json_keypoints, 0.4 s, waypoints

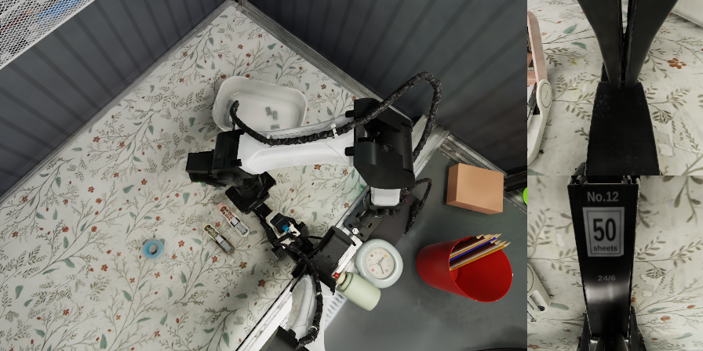R 234 -100 61, -27 3 -96, -14 -99 1, 0. L 183 -90 12, 91 -12 -41, -13 -99 -1, 38. Camera 139 -8 760, 18 -21 -96, -76 -65 0
{"right": {"points": [265.6, -103.5, 177.1, 235.1, -89.9, 61.4, 232.4, -109.7, 61.5]}, "left": {"points": [74.7, -75.6, 60.4, 179.6, -118.6, 11.6, 187.3, -60.9, 11.9]}}

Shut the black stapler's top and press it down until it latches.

{"right": {"points": [282.6, -102.1, 216.0, 264.8, -88.7, 97.7, 262.0, -108.5, 97.6]}, "left": {"points": [73.9, -76.0, 62.5, 175.9, -131.0, 12.1, 187.1, -52.0, 11.6]}}
